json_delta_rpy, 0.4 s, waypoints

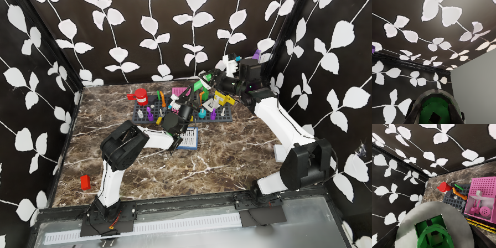R 405 -125 326, 65 70 -29, 28 -57 -77, 75. L 403 -73 286, 81 -41 41, -9 61 79, 28. Camera -160 3 880, 55 -4 -84, -9 -100 -1

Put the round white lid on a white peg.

{"right": {"position": {"x": -5.3, "y": -7.0, "z": 3.9}, "rotation": {"roll": -4.6, "pitch": 3.8, "yaw": 3.9}, "grip": 0.38}, "left": {"position": {"x": -0.3, "y": 0.6, "z": 1.2}, "rotation": {"roll": -0.2, "pitch": -0.2, "yaw": 0.0}, "grip": 0.00}}
